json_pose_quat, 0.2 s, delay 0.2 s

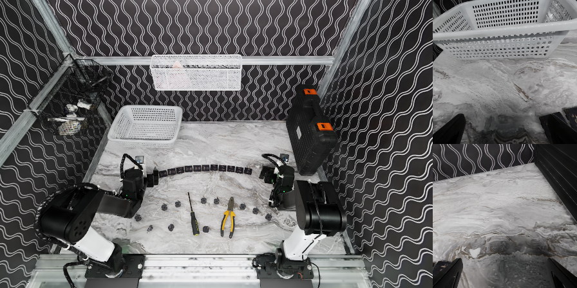R 394 -324 60, 89 -4 -45, -11 -98 -14, 93. L 375 267 76, 91 12 -39, 7 -99 -13, 89. Camera -125 -62 879, 63 0 -78, 0 -100 0
{"right": {"position": [0.394, -0.324, 0.060], "rotation": [0.031, -0.846, 0.085, -0.525], "gripper": 0.093}, "left": {"position": [0.375, 0.267, 0.076], "rotation": [0.073, -0.834, 0.003, -0.546], "gripper": 0.089}}

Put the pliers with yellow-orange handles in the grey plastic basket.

{"left": {"position": [0.354, 0.210, 0.089], "rotation": [0.065, -0.870, 0.007, -0.489], "gripper": 0.073}}
